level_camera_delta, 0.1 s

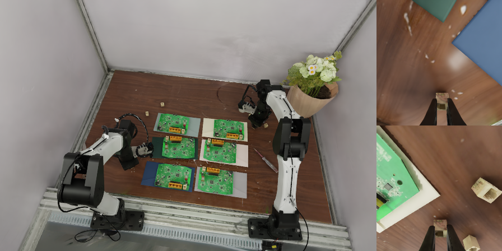R 346 938 600, 0 100 -2, 68 1 73, 15. L -238 935 387, 0 100 -2, 51 -2 -86, 15. Camera 959, 1 84 54, 100 -2 0

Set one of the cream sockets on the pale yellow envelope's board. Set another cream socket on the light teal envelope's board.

R496467500501498500497 L506447512502487500497
